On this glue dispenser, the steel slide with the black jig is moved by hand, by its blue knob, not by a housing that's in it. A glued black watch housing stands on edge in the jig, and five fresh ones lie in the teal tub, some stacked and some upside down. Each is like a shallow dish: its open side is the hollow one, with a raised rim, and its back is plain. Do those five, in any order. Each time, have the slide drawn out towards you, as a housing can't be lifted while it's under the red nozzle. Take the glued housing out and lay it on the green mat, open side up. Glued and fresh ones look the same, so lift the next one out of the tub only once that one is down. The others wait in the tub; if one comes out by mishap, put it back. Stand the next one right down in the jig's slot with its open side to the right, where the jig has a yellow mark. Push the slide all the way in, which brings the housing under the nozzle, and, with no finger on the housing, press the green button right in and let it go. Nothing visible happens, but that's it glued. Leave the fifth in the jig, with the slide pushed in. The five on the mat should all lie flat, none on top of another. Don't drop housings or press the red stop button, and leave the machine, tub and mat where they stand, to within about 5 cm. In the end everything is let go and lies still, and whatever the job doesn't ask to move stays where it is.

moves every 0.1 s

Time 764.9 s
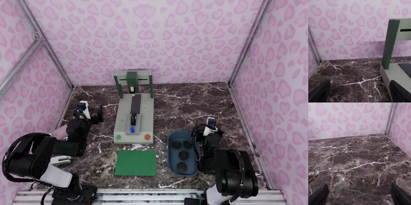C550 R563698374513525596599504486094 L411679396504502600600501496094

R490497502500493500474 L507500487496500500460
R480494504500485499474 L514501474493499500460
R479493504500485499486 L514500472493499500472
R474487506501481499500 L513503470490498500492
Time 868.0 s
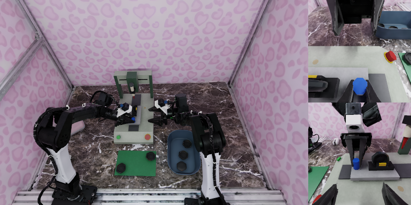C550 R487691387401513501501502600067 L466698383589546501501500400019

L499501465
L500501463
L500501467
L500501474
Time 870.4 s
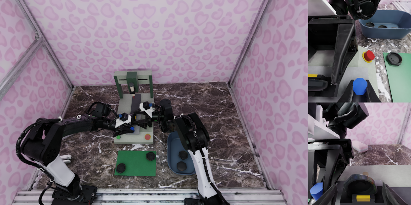C550 R465695386400505499499504600067 L466698369588547503503500400019

R495500503
R496500503
R496500503
R496500502
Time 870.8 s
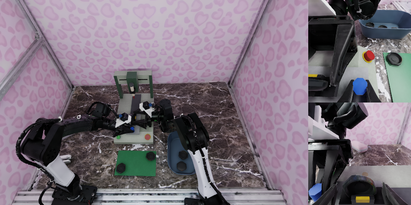C550 R465695387400505500500503600067 L466698369588547503503500400019

R496500501
R497500501
hold
hold
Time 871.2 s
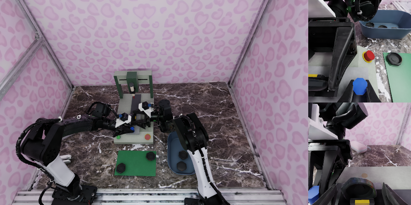C550 R464695387400505500500502600067 L466698369588547503503500400019

hold
hold
R500500500500500500471
R500500500500500500471
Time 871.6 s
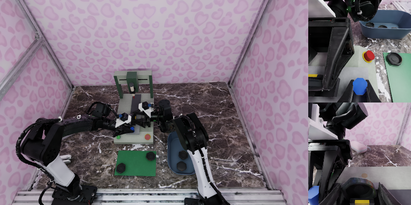C550 R464695387400505500500502600052 L466698369588547503503500400019

R500500500500500500484
R500500499500500500490
R500500500500500500490
R500500500500500500490
R500492500
R499483501
R499473501
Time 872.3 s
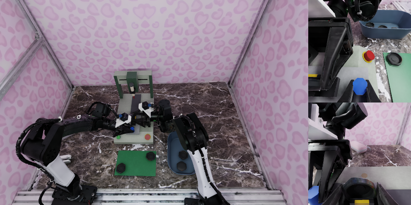C550 R464695387400505500500503600049 L466698369588547503503500400019

R499464501
R499454501
R499446501
R509447502503502499490
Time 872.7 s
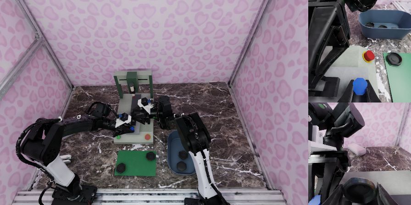C550 R464688388400506501501504600049 L466698369588547503503500400019

R520453503502504496490
R531468493501505489490
R538480483500506484490
R536491479500505484490
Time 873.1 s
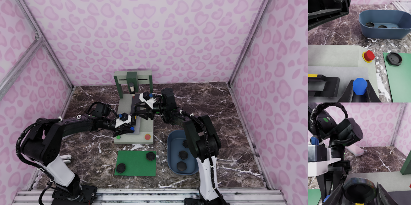C550 R470677387401514506506502600049 L466698369588547503503500400019

R534504469498503481490
R532515462496502479490
R531518462495501480490
R533514459496501479490
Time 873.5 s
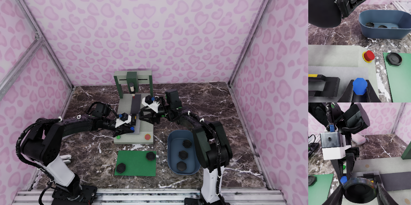C550 R478679379405532508509503600049 L466698369588547503503500400019

R535511458497501479490
R533509459497501480490
R534509457497501480490
R534511456497501479490
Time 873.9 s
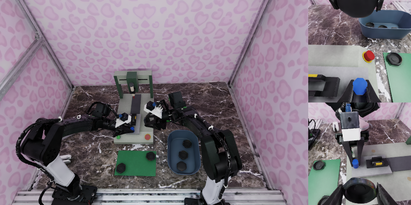C550 R486680370413549509511502599049 L466698369588547503503500400019

R532512459496501481490
R529513456496501478490
R526515453495502476490
R520513461495501481490
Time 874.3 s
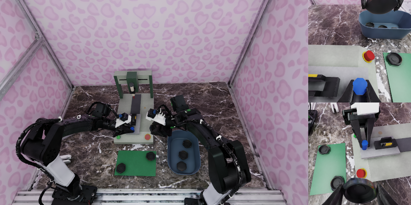C550 R494683360426566510515501599049 L466698369588547503503500400019

R513514458495501480490
R508518458494503478490
R501523452492505475490
R496524453492507474490
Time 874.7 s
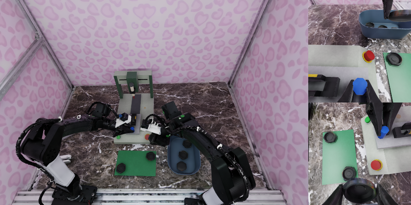C550 R492688349441581507514501599049 L466698369588547503503500400019

R501518468494508480490
R500519472494510481490
R497521473493511480490
R496520475494509482490
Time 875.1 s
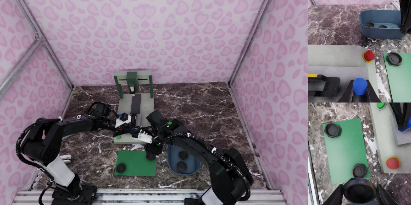C550 R487694340458590507519502598049 L466698369588547503503500400019

R491522474493509480490
R489519477494511479490
R491513482495510483490
R489515477495510482490
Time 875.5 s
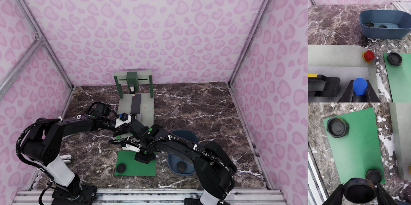C550 R480700333475597504524502597049 L466698369588547503503500400019

R491517476494511480490
R493514480495510481490
R490518479495508482490
R493518481495509483490
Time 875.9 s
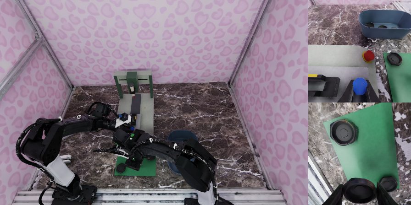C550 R473706327490600501531502595049 L466698369588547503503500400019

R494516485496508485490
R495516489497506489490
R498513494498504492490
R499510498498503494490
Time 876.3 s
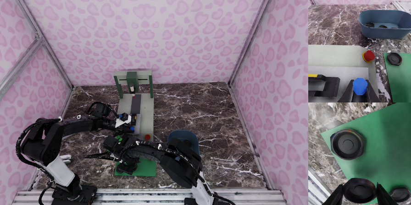C550 R467712325498600500536501593049 L466698369588547503503500400019

R500508499498501495490
R502507497498501496490
R505507496499500496490
R505507496499500497490
